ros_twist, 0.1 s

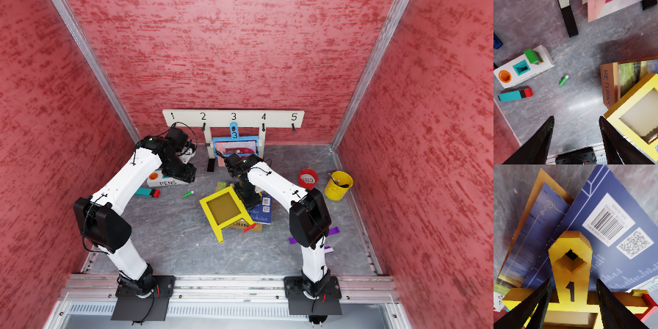R 286 -64 135, 2 2 -100, -87 -49 -2, 59. L 355 184 211, 24 -7 -97, -32 -95 -1, 65. Camera -125 -63 881, 63 0 -77, 1 -100 0

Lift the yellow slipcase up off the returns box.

right_twist: {linear: {x: -0.031, y: -0.042, z: 0.163}, angular: {x: -0.14, y: 0.10, z: 0.16}}
right_gripper: {position: 0.060}
left_twist: {linear: {x: -0.015, y: -0.047, z: -0.018}, angular: {x: 0.00, y: 0.08, z: -0.15}}
left_gripper: {position: 0.065}
